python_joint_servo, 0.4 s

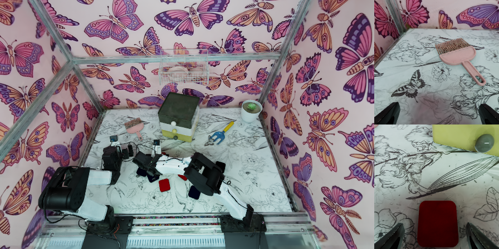R joints 63 130 95 -30 41 55, 328 104 45, 71 0 -70, -2 -100 -2, 76. L joints -2 89 20 47 -13 0, 381 324 88, 91 18 -37, 17 -98 -6, 92. Camera -126 -66 895, 63 1 -78, -1 -100 -2
right.servo_j([1.108, 2.272, 1.661, -0.521, 0.709, 0.965])
right.gripper.move(0.076)
left.servo_j([-0.038, 1.553, 0.343, 0.823, -0.223, -0.006])
left.gripper.move(0.092)

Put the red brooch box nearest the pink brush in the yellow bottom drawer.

right.servo_j([1.107, 2.274, 1.661, -0.527, 0.718, 0.965])
right.gripper.move(0.075)
